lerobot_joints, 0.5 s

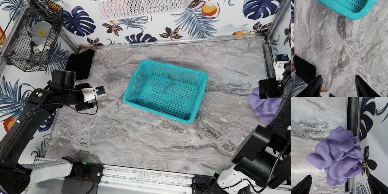R joints -31 103 93 -62 -5 -32, 354 -505 158, 30 -8 -95, 1 -100 9, 93. L joints -14 77 71 -57 0 63, 314 229 194, 45 -10 -89, -88 -26 -41, 54. Camera 12 -210 843, 41 26 -88, 11 -97 -24
{"right_j1.pos": -31.4, "right_j2.pos": 102.9, "right_j3.pos": 93.5, "right_j4.pos": -62.4, "right_j5.pos": -5.2, "right_j6.pos": -32.3, "right_grip.pos": 100, "left_j1.pos": -14.2, "left_j2.pos": 76.8, "left_j3.pos": 71.2, "left_j4.pos": -56.9, "left_j5.pos": -0.1, "left_j6.pos": 62.5, "left_grip.pos": 58}

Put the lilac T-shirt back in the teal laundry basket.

{"right_j1.pos": -35.6, "right_j2.pos": 96.4, "right_j3.pos": 80.3, "right_j4.pos": -57.6, "right_j5.pos": -6.3, "right_j6.pos": -34.0, "right_grip.pos": 100, "left_j1.pos": -14.2, "left_j2.pos": 76.8, "left_j3.pos": 71.2, "left_j4.pos": -56.9, "left_j5.pos": -0.1, "left_j6.pos": 62.5, "left_grip.pos": 59}
